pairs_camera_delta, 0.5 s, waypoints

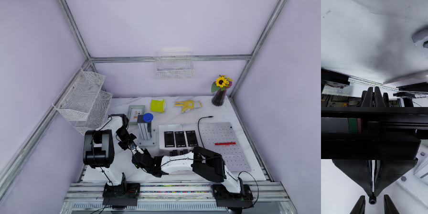R -154 283 816, -57 -12 81, 72 -55 42, 23. L -173 271 828, 33 83 45, 73 -53 44, 3. Camera 879, -3 -65 -76

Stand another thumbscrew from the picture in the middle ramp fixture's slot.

R: position x=-3 y=+1 z=-4 rotation rx=+0.3 ry=-0.3 rz=+0.1 | L: position x=+0 y=+0 z=+0 grip=-3
